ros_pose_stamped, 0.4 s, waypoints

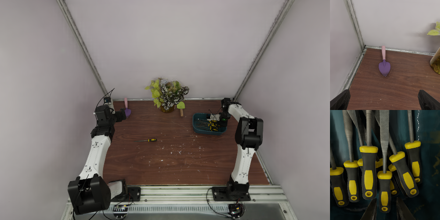R 448 -354 36, 10 -3 -99, 93 -36 10, 29. L 400 365 275, 89 13 -44, 14 -99 0, 93. Camera -126 50 897, 65 1 -76, 0 -100 -2
right_pose: {position: {x: 0.4481, y: -0.3540, z: 0.0364}, orientation: {x: 0.823, y: 0.566, z: 0.035, w: 0.040}}
right_gripper: {position: 0.0288}
left_pose: {position: {x: 0.4005, y: 0.3653, z: 0.2751}, orientation: {x: -0.845, y: -0.062, z: -0.529, w: 0.036}}
left_gripper: {position: 0.0926}

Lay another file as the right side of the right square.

right_pose: {position: {x: 0.4452, y: -0.3546, z: 0.0330}, orientation: {x: 0.822, y: 0.566, z: 0.029, w: 0.047}}
right_gripper: {position: 0.0278}
left_pose: {position: {x: 0.4004, y: 0.3653, z: 0.2750}, orientation: {x: -0.846, y: -0.062, z: -0.529, w: 0.036}}
